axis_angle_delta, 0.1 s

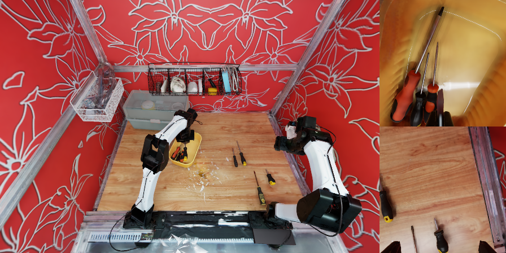R 292 -394 215, 41 -11 -91, -24 -97 1, 70. L 408 112 94, 6 2 -100, 1 -100 -2, 5. Camera -124 78 890, 64 1 -77, 0 -100 -1

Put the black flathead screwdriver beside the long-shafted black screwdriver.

right position: 0.0 0.0 0.0; gripper: 7.0
left position: 0.3 -0.1 1.4; rotation: -0.29 -0.92 0.25 2.0; gripper: 0.0
